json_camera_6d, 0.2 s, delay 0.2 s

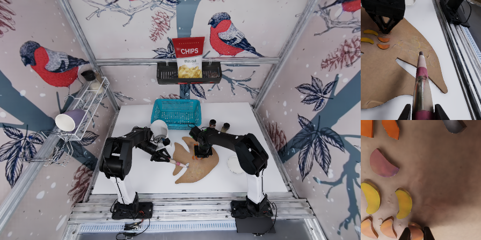R 136 234 928, 1 65 76, 100 -2 0, 12. L -71 222 837, 81 54 22, -11 52 -85, 24. Camera 891, 0 -63 -77
{"right": {"position": [0.136, 0.234, 0.928], "rotation": [-0.016, -0.763, 0.646, 1.000, -0.019, 0.002], "gripper": 0.012}, "left": {"position": [-0.071, 0.222, 0.837], "rotation": [0.578, -0.662, -0.477, -0.110, 0.516, -0.850], "gripper": 0.024}}

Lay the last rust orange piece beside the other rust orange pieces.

{"right": {"position": [0.135, 0.238, 0.934], "rotation": [-0.018, -0.763, 0.646, 1.000, -0.021, 0.002], "gripper": 0.027}, "left": {"position": [-0.071, 0.221, 0.837], "rotation": [0.578, -0.662, -0.477, -0.110, 0.516, -0.850], "gripper": 0.000}}
